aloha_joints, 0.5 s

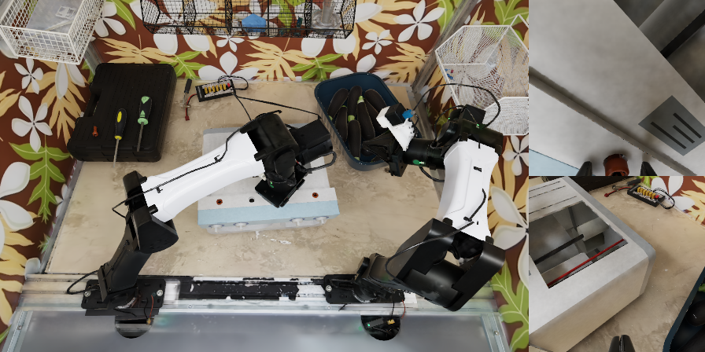R joints -30 76 70 -73 -60 -78, 279 -295 248, 49 71 -50, 82 -57 -1, 0. L joints -65 125 135 -90 1 -113, 183 -97 191, 4 -14 -99, 74 -66 13, 30. Camera -113 -36 834, 48 -2 -88, -2 -100 1
[-1.140, 2.183, 2.356, -1.578, 0.014, -1.979, 0.32, -0.517, 1.334, 1.224, -1.279, -1.040, -1.368, 0.00]

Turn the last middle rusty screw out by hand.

[-1.145, 2.163, 2.345, -1.567, -0.016, -0.968, 0.33, -0.517, 1.334, 1.224, -1.279, -1.040, -1.368, 0.00]
